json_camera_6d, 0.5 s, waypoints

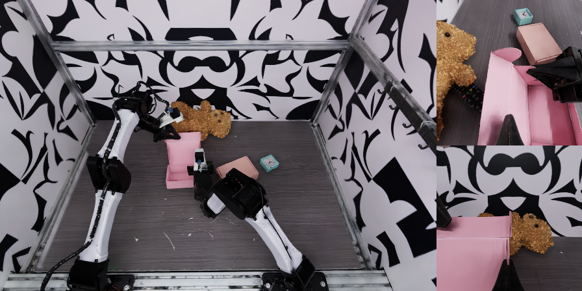R -74 27 963, -7 -86 50, 100 -5 5, 1. L -166 -34 953, 75 39 53, 11 72 -69, 0. Camera 878, 1 -63 -78
{"right": {"position": [-0.074, 0.027, 0.963], "rotation": [0.016, -0.502, -0.865, 0.998, -0.049, 0.046], "gripper": 0.001}, "left": {"position": [-0.166, -0.034, 0.953], "rotation": [0.649, -0.578, -0.495, 0.111, 0.716, -0.690], "gripper": 0.000}}

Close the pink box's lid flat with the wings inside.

{"right": {"position": [-0.074, 0.027, 0.963], "rotation": [0.016, -0.502, -0.864, 0.998, -0.047, 0.046], "gripper": 0.000}, "left": {"position": [-0.199, -0.048, 0.936], "rotation": [0.617, -0.565, -0.547, 0.096, 0.745, -0.660], "gripper": 0.040}}
